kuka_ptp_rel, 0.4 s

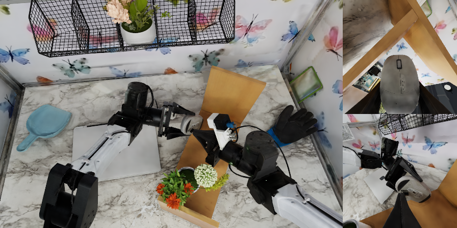R joints 17 87 39 31 -27 3, 389 -105 176, 68 69 -25, 66 -73 -18, 0. L joints -24 145 113 6 78 -111, 442 -90 142, -27 -96 -11, 69 -27 67, 63. Camera 151 1 767, 47 -6 -88, -12 -99 0

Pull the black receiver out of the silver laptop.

R: PTP_REL {A1 -0.07, A2 0.02, A3 -0.01, A4 -0.02, A5 -0.51, A6 -0.34}
L: PTP_REL {A1 0.07, A2 -0.03, A3 -0.05, A4 0.39, A5 -0.07, A6 -0.12}
L: GRIP(50.3)
